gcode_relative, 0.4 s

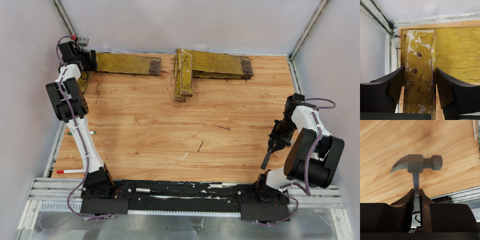R 177 -358 55, -2 0 -100, -49 -87 1, 10. L 620 496 58, 84 -2 -54, -6 -100 -6, 58. Camera -179 6 934, 48 2 -88, 3 -100 -1

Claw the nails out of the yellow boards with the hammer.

T1 G91 G1 X0.0 Y0.0 Z0.0 A0.0 B0.0 C0.0 S0.0
T2 G91 G1 X-0.4 Y0.2 Z-1.2 A-0.1 B0.2 C0.0 S85.8
